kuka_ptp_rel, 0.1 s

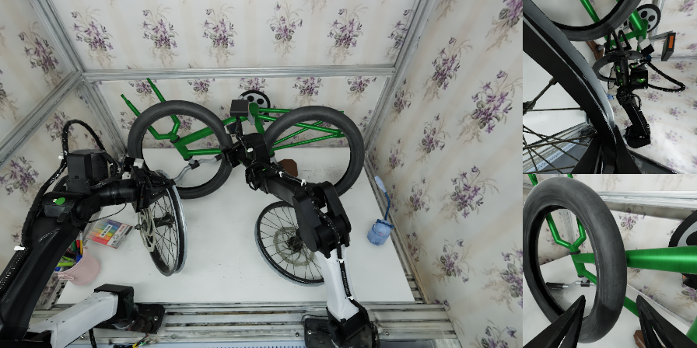R joints 32 125 93 21 -8 -8, 520 69 241, 74 65 -16, 67 -74 12, 69. L joints -3 54 60 -41 45 -63, 252 176 322, 57 -71 -41, 23 -34 91, 15. Camera -156 -99 840, 67 5 -74, 8 -100 0

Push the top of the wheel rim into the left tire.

R: GRIP(68.3)
L: PTP_REL {A1 -0.59, A2 0.23, A3 -0.05, A4 2.61, A5 -3.20, A6 -2.87}
L: GRIP(0.0)
